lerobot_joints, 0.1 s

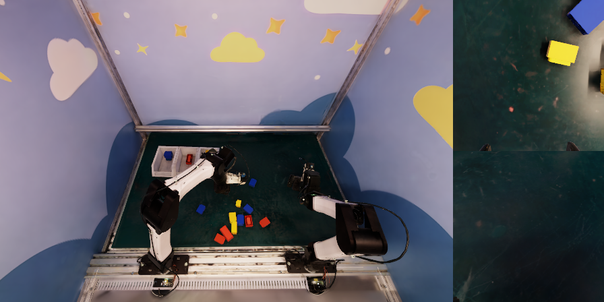R joints -2 86 29 20 10 8, 369 -350 63, 76 -20 -62, -27 -96 -1, 97. L joints -36 109 89 -59 10 52, 301 47 111, 3 -24 -97, -100 -3 -3, 51. Camera -113 48 908, 63 -1 -78, -1 -100 0
{"right_j1.pos": -2.4, "right_j2.pos": 86.2, "right_j3.pos": 29.2, "right_j4.pos": 19.8, "right_j5.pos": 9.6, "right_j6.pos": 8.4, "right_grip.pos": 99, "left_j1.pos": -35.6, "left_j2.pos": 108.7, "left_j3.pos": 88.8, "left_j4.pos": -59.4, "left_j5.pos": 10.5, "left_j6.pos": 51.6, "left_grip.pos": 53}

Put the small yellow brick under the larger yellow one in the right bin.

{"right_j1.pos": -2.4, "right_j2.pos": 86.2, "right_j3.pos": 29.2, "right_j4.pos": 19.8, "right_j5.pos": 9.6, "right_j6.pos": 8.4, "right_grip.pos": 99, "left_j1.pos": -38.0, "left_j2.pos": 110.2, "left_j3.pos": 87.4, "left_j4.pos": -58.5, "left_j5.pos": 12.0, "left_j6.pos": 54.4, "left_grip.pos": 52}
